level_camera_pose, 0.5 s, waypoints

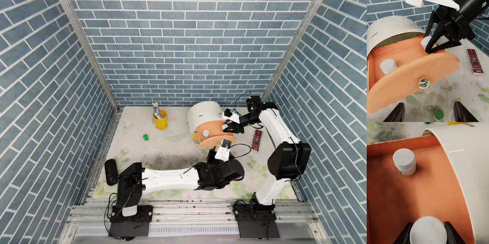R 237 654 504, -71 69 12, 13 -5 99, 33. L 183 627 347, 29 35 89, 95 3 -32, 55. Camera 881, 1 77 64, 100 -1 0
R559664376429569512513495599033 L546657337529535589595503468055

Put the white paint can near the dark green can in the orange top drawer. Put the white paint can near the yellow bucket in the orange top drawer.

R558666376429569514514494599018 L549665339503518598600502496056
